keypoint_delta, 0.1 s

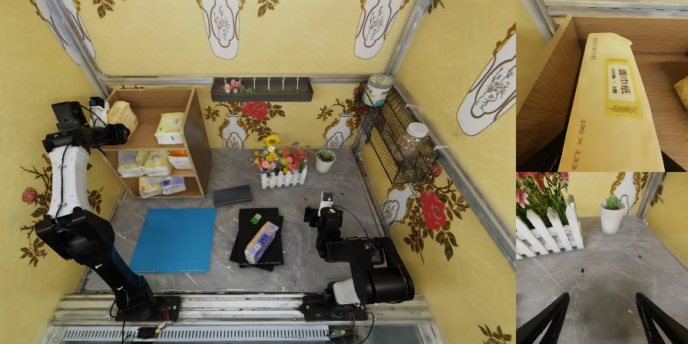R 246 812 481, 12 44 89, 99 -1 -12, 89. L -501 529 626, 0 57 82, 100 -2 1, 63. Camera 882, -1 77 64, 100 1 0

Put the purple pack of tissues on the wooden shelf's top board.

R500500500 L500489498504492507495490507
